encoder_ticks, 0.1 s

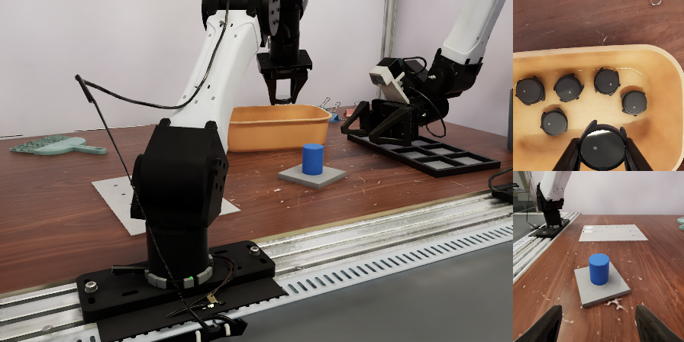R joints 10 101 29 13 -80 -57, 227 -97 69, -8 98 -17, 100 8 -2, 66. L joints -40 143 142 -66 -4 -23, 437 -54 102, 34 -17 -93, -30 -95 7, 38. Camera -429 419 266, 86 -41 -32, -43 -90 0
2160,3199,2379,2198,1141,1401,66,1590,3677,3661,1292,1997,1788,38

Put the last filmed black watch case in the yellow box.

2160,3199,2379,2198,1141,1401,67,1594,3678,3657,1294,1986,1773,31
